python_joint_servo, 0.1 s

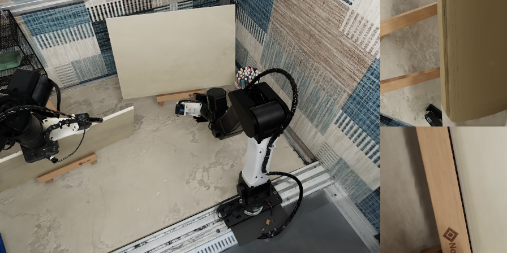R joints -2 99 28 48 -6 -74, 423 -306 67, 92 6 -39, 39 -30 87, 46. L joints -37 87 108 -93 -15 53, 259 170 295, 38 3 -92, -92 -4 -38, 21. Camera -209 -4 863, 54 -24 -81, -40 -92 0
right.servo_j([-0.037, 1.726, 0.496, 0.842, -0.104, -1.289])
right.gripper.move(0.046)
left.servo_j([-0.638, 1.515, 1.878, -1.621, -0.265, 0.932])
left.gripper.move(0.021)

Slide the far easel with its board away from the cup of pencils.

right.servo_j([-0.023, 1.771, 0.554, 0.802, -0.112, -1.493])
left.servo_j([-0.632, 1.498, 1.873, -1.626, -0.268, 0.920])
left.gripper.move(0.000)
